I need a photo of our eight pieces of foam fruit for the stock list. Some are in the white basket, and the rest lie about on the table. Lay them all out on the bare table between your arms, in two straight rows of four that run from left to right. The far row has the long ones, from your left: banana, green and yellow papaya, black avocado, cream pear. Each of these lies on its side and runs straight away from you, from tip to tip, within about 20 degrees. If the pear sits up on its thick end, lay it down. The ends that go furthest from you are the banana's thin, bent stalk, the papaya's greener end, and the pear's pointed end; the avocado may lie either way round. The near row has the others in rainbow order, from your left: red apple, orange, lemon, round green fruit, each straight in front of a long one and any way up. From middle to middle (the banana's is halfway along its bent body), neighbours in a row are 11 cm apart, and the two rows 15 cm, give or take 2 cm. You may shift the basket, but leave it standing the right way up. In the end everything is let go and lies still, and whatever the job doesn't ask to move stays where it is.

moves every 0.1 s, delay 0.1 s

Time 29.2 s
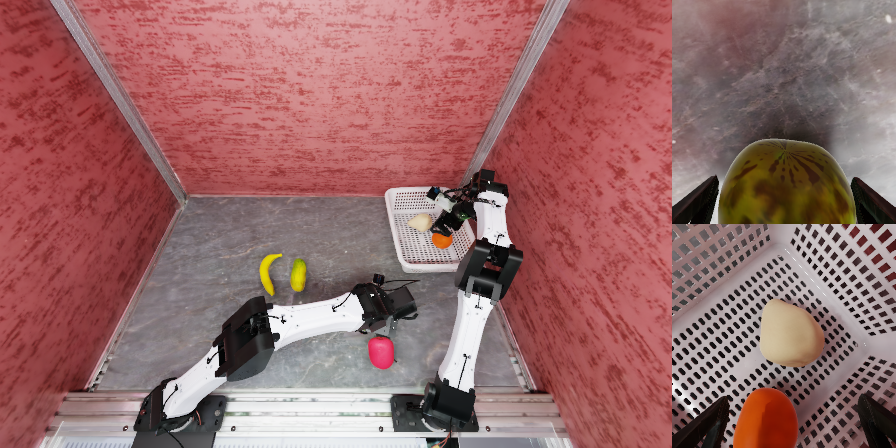C551 R592678400472587540560483578090 L528694320510594533596499473090

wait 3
R495505505 L500496497
R490510511 L499492496
R486525518501499499500 L498478491
R481540523500497499500 L496464487
R480550522 L486448482499498499500
R484552519497500501500 L478434478499497497500
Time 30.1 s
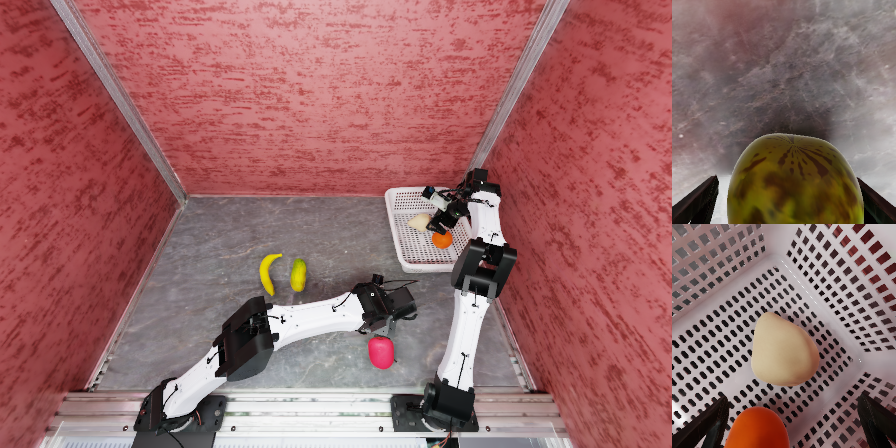C551 R589682405472586542557480579090 L526693319507595532597501474090

R490539514 L456440475496493496500
R494524513 L437456474493490496500
R496514511501502500495 L424477474489486497500
R496513508500502500495 L427488476488483495500
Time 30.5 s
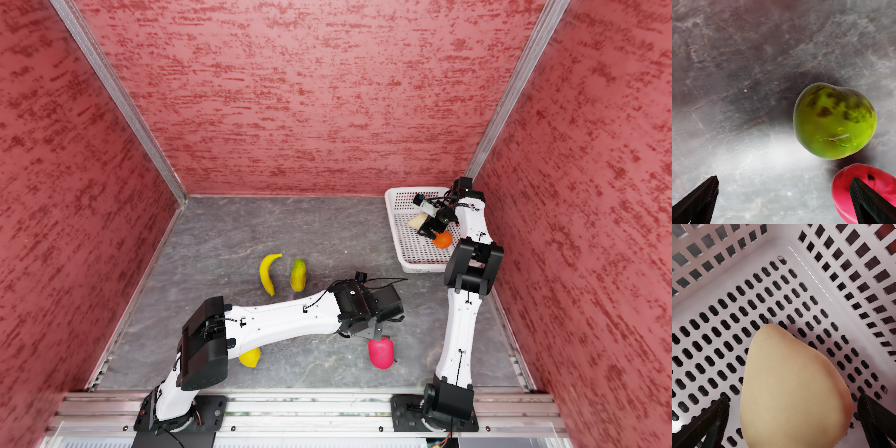C551 R586693409472587540557481580090 L511680311505596529598501480090

R495514505499501500494 L431491480487480493500
R495513502498501501494 L434490480487479492500
R495512501498501501494 L436488479487478493500
R495512501497501501494 L435489477487479494500
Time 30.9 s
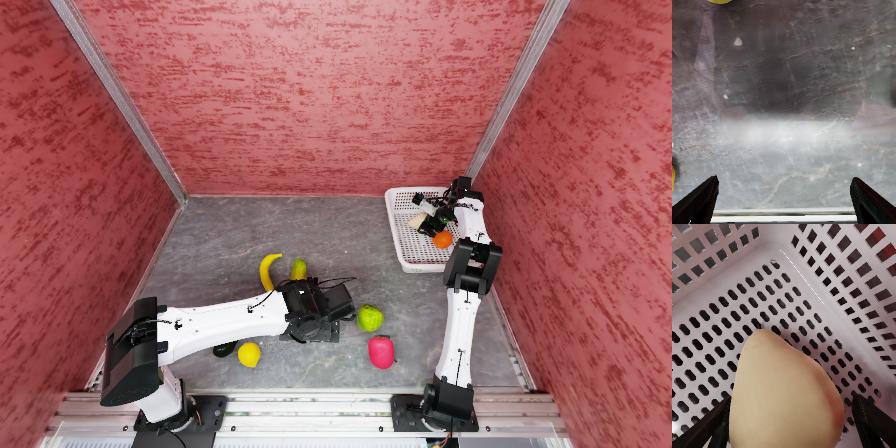C551 R586693410473587542557479580082 L484679306500598518600499501090

R496512501497501501494 L433492476487480495500
R496511500497501501494 L428494474487481498500
R497508496497501501494 L432494474488484499500
R498503497498501501494 L437495475489488500500
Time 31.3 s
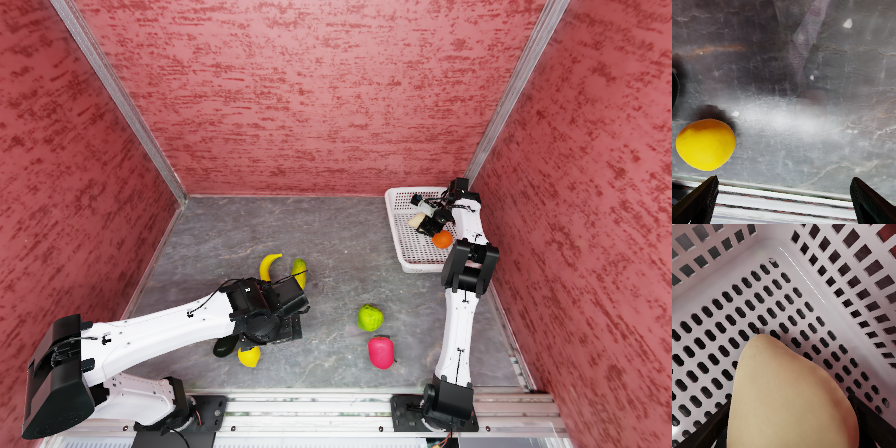C551 R585696411472587541557480580073 L462678301501600508597497524090

R499501497499501500494 L454496478492493500500
R500499498500500500494 L467497481493497500500
R500498499500500500494 L483497485495501500500
R500496499500500500494 L491497488495502500500
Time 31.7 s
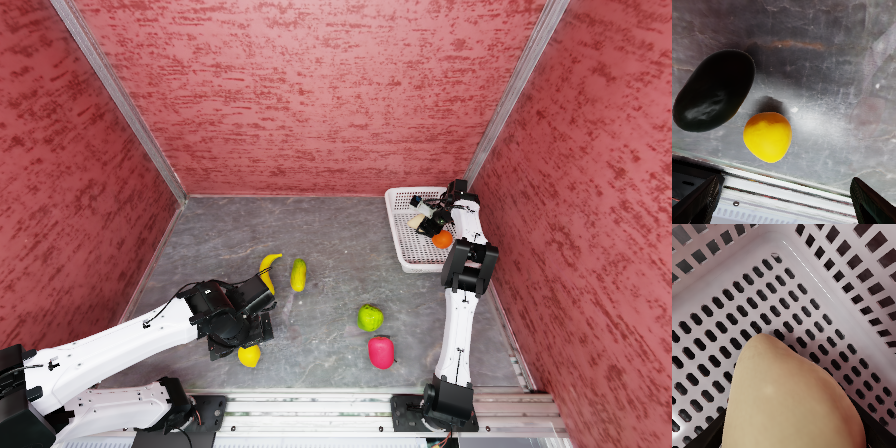C551 R585697410472587540558482579065 L447678297501600504594498535090

R500496499500500500494 L495497491496502500500
R500496499500500500494 L496496492497502499500
R500496499500500500494 L497496492497502499500
R500496499500500500495 L497496492497502499500
